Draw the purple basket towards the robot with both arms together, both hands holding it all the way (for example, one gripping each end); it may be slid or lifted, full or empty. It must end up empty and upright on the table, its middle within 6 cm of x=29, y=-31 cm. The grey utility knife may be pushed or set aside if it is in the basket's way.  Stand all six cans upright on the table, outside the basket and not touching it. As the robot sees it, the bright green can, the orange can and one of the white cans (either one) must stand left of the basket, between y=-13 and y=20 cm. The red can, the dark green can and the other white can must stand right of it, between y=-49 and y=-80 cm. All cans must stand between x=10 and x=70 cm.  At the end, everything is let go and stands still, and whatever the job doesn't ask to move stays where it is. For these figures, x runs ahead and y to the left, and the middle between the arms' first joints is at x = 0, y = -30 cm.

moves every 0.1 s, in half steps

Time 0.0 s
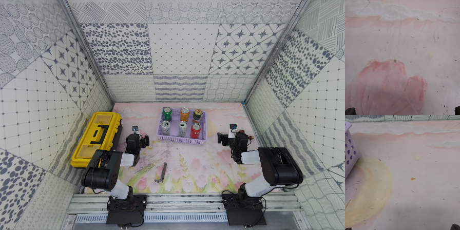C552 R586710377492544589600504507087 L441714371493552585600499509088

R496526485477502503500 L508522491480504498500
R492554471454506506500 L518544481459508497500
R475528484436506510486 L535520505444514491487
R459486507433506515486 L549484535440518486487
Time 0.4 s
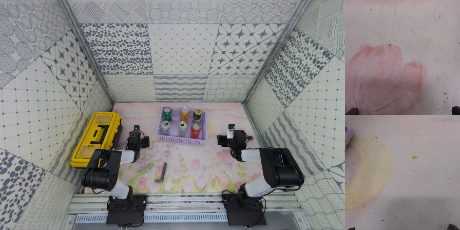C552 R584715376491561579600508505078 L443716372496566575600499506079

R443446528430506518479 L565446566435522480480
R439440526423508518487 L573442569426524477487
R435464511410510518480 L580462562417526476480
R431494496401510517487 L580474549414526476487
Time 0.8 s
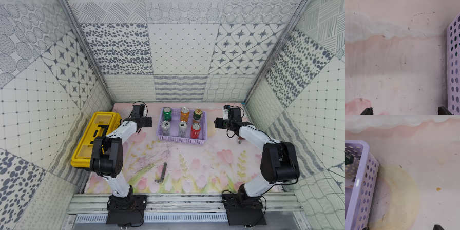C552 R574697392486576563598517501052 L453699395511580558599489495053

R429524485401508517491 L586496524420524480489
R424528481410506518500 L592508506427522482500
R433532477426504516500 L586526480438520486500
R440528476440504512500 L579534470449516487500
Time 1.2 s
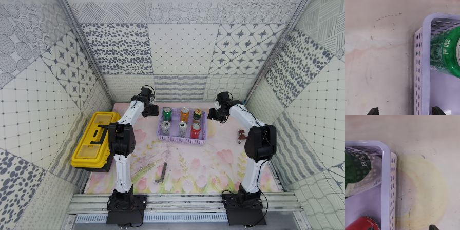C552 R563699398480592535597524492047 L467697405524591534597479488046

R459524468455502508500 L551532462461510493500
R472516471468502505500 L531522468472504494500
R483512470478502505500 L514510476482502497500
R488508476484502502500 L509504485488500497500
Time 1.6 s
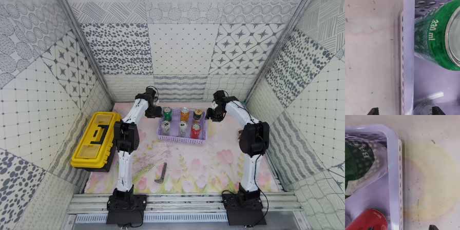C552 R560701396479595523596525488047 L471700402527594522596476487046

R489506483488500502500 L507504489493500498500
R489504486491500502500 L507506492493500498500
R488504489492500503500 L507508492493500498500
R490504490492500503500 L507508492493500498500
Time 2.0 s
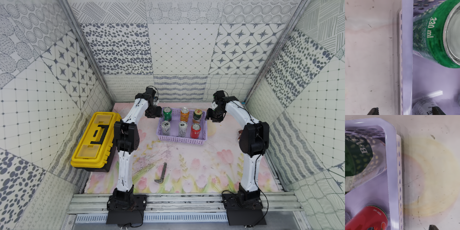C552 R559701395478595522596525487047 L471700402527594521596475487046

R489504493494500502500 L506506495
R493504495 L503504498
R496502495
hold
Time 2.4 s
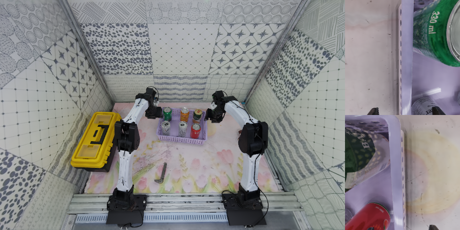C552 R558701394478596519596525487047 L472701401528594519596474488046

hold
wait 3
R496508511503500500500 L505508509503498500500
R491518520506500501500 L509518518507498499500
R485544522 L515544522504498499500
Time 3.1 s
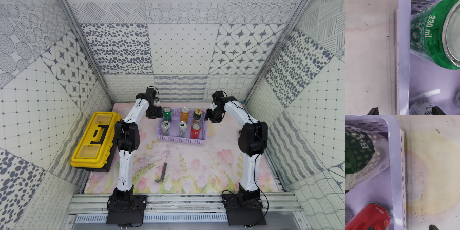C552 R558702395477595520596525486047 L473701402528594521596474488046

R478566520503500500500 L518568519501500502500
R480570513 L514576512
R485564507497500500500 L511570504497500502500
R492540506 L504542505
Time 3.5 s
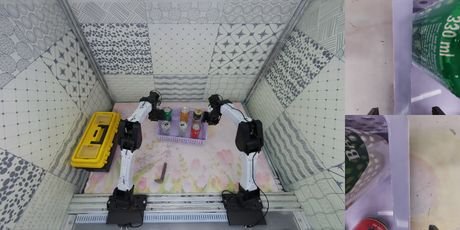C552 R555711396477596518596525487047 L476711403528594518596474488046

R498520507 L498518507
R500510503502500499491 L495508507503498500492
R500510500502500499491 L494508502501498502492
R502510499500500497495 L493510501500498503495
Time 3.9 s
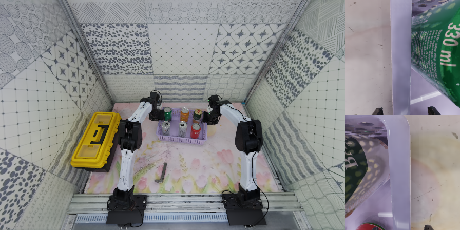C552 R554712397477595519596526487038 L476711404529594519596473487038

R500508497 L493510501
L494510499
L494508499
R503502500500500500491 L494504499500500503491
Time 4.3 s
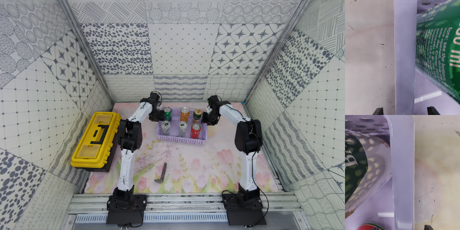C552 R554713397477595519596526487038 L476712404528594519596474488038

R503502500500500500491 L496500501501500502491
R504500499500500500495 L498500501500500500495
R503500500
hold
hold
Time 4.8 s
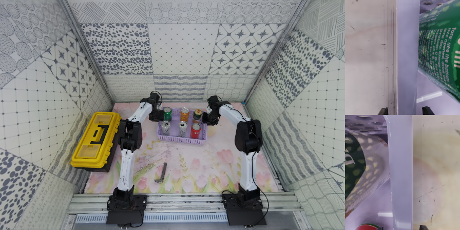C552 R554713397477595519596526487030 L476712404527594519596475488029

R503498500500500500470 L500498500500500500471
R503498500500500500470 L500498500500500500471
R501498502500500500488 L500498500500500500488
R501498502500500500491 L500498500500500500491
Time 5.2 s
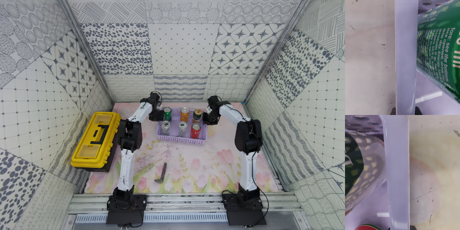C552 R554713397478596519596525487010 L476712404528594519596474488010

R501498502500500500491 L500498500500500500491
R500498500500500500491 L500498500500500500491
R491466502507500505491 L508462504509500495491
R483436501516498510491 L518426506518502488491
R484438487516498510491 L517428489518500488491
R483440470516498510491 L514432473518500488491
R485444446513498510491 L515434445515498490491
R485446427510496510491 L513436426513498490491
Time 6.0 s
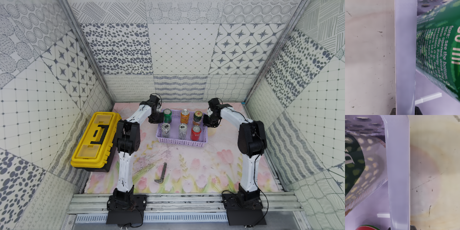C552 R554713391477595521596526488010 L476712398528593522596474488010

R485448414509496508491 L511440412511498491491
R483448411509496508491 L511442404511498491491
R485450410509498508491 L511446404511498491491
R485454410509498508491 L510448407512498493491
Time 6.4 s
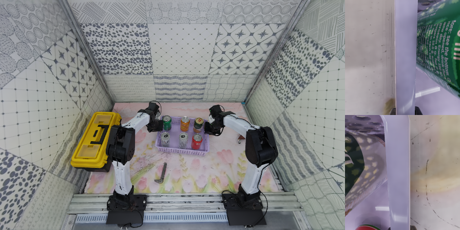C552 R554713375476595519596526489010 L476712381528594520596473490010

R485454414509498508491 L511450412512498493491
R486456419511498507491 L512452416512498493491
R485454440513498507491 L511450437514498492491
R485452458516498508491 L512448454517498492491
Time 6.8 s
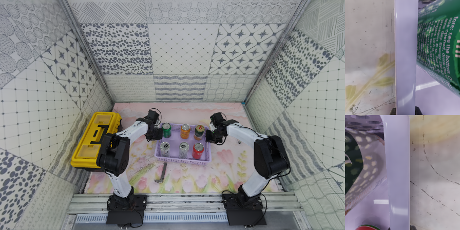C552 R554714361476596517596526490010 L475712366528594519596474490010

R484450487519500508491 L513444484521498491491
R484446505522500508491 L512442503524498491491
R487460510518502506491 L509458508518498493491
R492474509511502504491 L505474506513498497491
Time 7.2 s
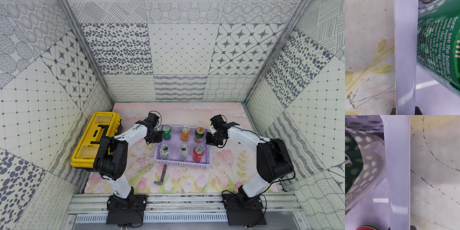C552 R554714358476596517596525491010 L475712362528594519596474491010

R496484501507502502491 L500484497507498499491
R499492493504502499491 L497494490504498502491
R499492493504502499537 L497494490503498500537
R499490493503502500537 L497494490503498500537
R498490494503502500526 L498492491503498500526
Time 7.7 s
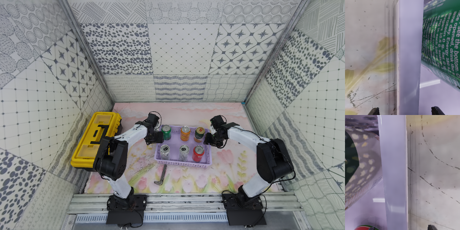C552 R554714357477596516596525490045 L475713361527595518596474492045

R498486497 L501488494
R499486498 L501488494
R498486497 L501488494
R498488497 L500486497
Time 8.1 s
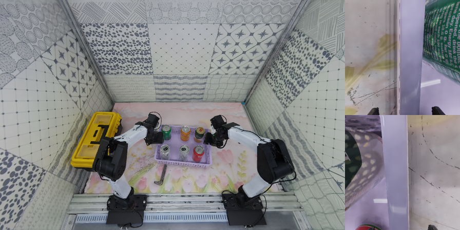C552 R554713357476596518596526490045 L475713361527595519596474492046

R499492498 L501488502
L501494502
hold
hold
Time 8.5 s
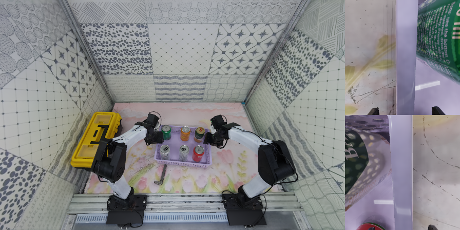C552 R554712357476595519596526490045 L475712361527594520596474492046

hold
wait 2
R509490483495498497500 L491488482494502502500
R517480466488496494500 L481478464487502506500
R519434479498492494500 L472432461492502509500
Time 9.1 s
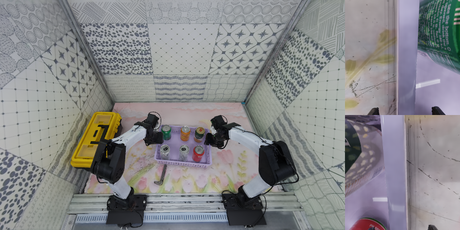C552 R555712355477596516596525489045 L475711359527595519596475492046

R517388502512488496500 L462390469500502510500
R507382525528476493511 L483352465524514514516
R500400528535464490511 L501340450541526519516
R492438525535456483517 L526386408543538525525
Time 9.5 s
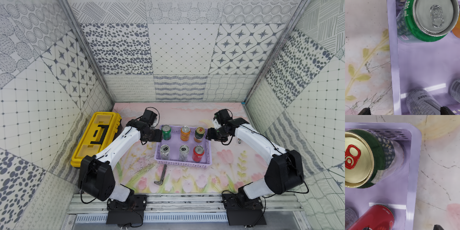C552 R555696357478594526597522502058 L474688352524592531597481482065

R482456529535450477511 L542432380540544527516
R464458544541444478518 L536490382527540527517
R452452561546444481513 L523524394518534526509
R450458566544452485514 L507528441512518521507
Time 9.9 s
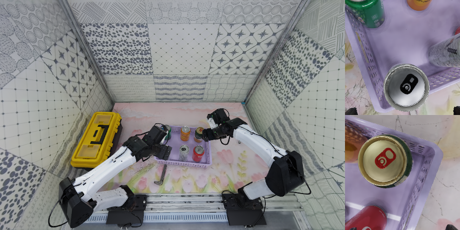C552 R551692360480592534595510529080 L483683332526588540589494455085

R451468564537460489508 L499520473508506514500
R463482553525472490505 L496506498506498508500
R474490544518480493500 L494502505504496505500
R483490534513488497500 L497502505
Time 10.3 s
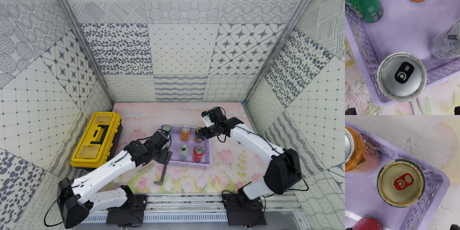C552 R547690364479589540591503542086 L483685329523588541588499453087

R487488528512492498500 L497502505
R487488526510494500500 L498502504
R487490523508496501500 L498502504
R487490523507496502500 L498502504
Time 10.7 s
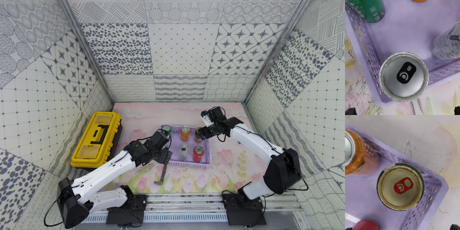C552 R546690366479588542590501543086 L482685329522588542589500454087

R489492519506496501500
R493494513
R497498505
hold
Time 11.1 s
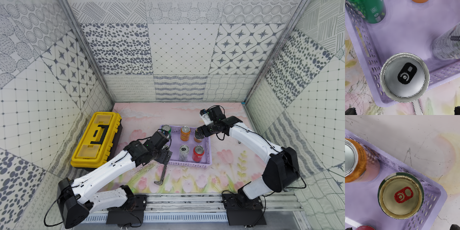C552 R545689368478587544589500545086 L482685330522588542589500454087

hold
hold
R491510515504500502500 L509504511503500498500
R484518531509502505500 L519508521506502495500
R480552539505502503500 L525530531505502496500
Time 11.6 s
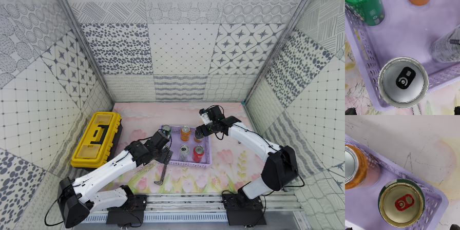C552 R543690371477586546589500545086 L483686331523587543589499454087

R479586537500502500500 L526548538
R486596524493502498500 L521564539
R493586513492502496500 L517568538500502500500
R498548504 L515550529
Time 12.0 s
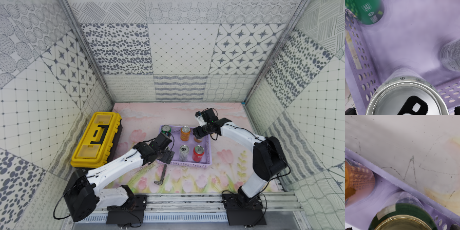C552 R541702375478588543589500545086 L485696335520588542589501455087

R501520502 L516532523500504497500
R505512496500502500495 L512512516502504496500
R507514492497502500495 L512500511
R507516489 L507498505
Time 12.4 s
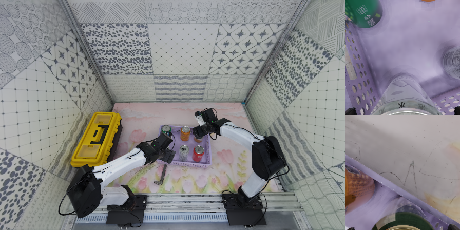C552 R540703376477586545589500545082 L486700337521588543589501455087

R507516489 L504500502
R507514489
R505508493
R503504498498502501495 L503502500497504500493
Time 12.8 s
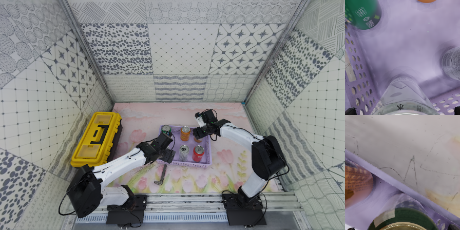C552 R541705375478587543589500545081 L486700338521588543589500454086

R502500499500500500495 L502502499498502501493
L500500500
hold
hold
hold
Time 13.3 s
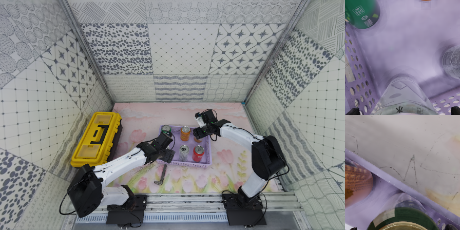C552 R541705375478588543589500545077 L486701337521588542589501454080

R500498500500500500460 L501496502500500500492
R500498500500500500460 L501496502502500499492
R500498500500500500460 L501496502502500499495
R500498500498500501460
